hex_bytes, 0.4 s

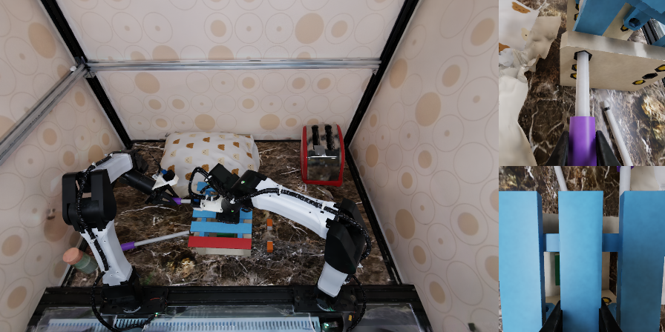R -86 688 375, -34 92 20, 4 -20 98, 32. L -281 751 465, 76 63 -15, -4 -19 -98, 24. Camera 866, 0 76 64, 100 0 0

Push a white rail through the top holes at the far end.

8087F680F80F80B7F4C6085A80585A7F48297F6C3A
